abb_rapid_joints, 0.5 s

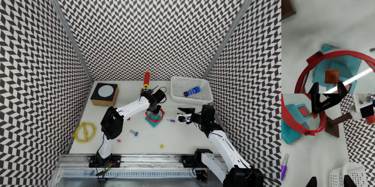R joints -2 52 29 -11 -42 -84, 280 -200 172, 64 64 -42, 61 -9 79, 38. L joints -48 115 100 -55 -8 -17, 326 -27 118, 31 -16 -94, -50 -87 -1, 27. Camera -118 68 881, 62 0 -79, 0 -100 0
T_ROB_R: MoveAbsJ [-2.1,52.3,29.4,-10.7,-42.1,-84.5], vmax, fine, tool0;
T_ROB_R: g_MoveTo 37.5;
T_ROB_L: MoveAbsJ [-48.5,114.8,99.5,-55.0,-7.9,-17.1], vmax, fine, tool0;
T_ROB_L: g_MoveTo 27.3;

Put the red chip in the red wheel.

T_ROB_R: g_MoveTo 38.5;
T_ROB_L: MoveAbsJ [-45.4,93.8,82.8,-64.9,-18.3,-50.4], vmax, fine, tool0;
T_ROB_L: g_MoveTo 46.6;
